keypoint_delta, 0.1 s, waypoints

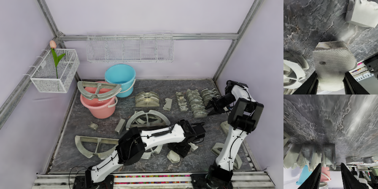R 442 804 520, -52 85 -3, 7 1 -100, 44. L 191 804 260, 1 100 -3, 79 -3 -61, 50. Camera 864, 0 77 64, 100 0 0

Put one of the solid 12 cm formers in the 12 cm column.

R486440470503499526519514493 L497457521502492508567498453
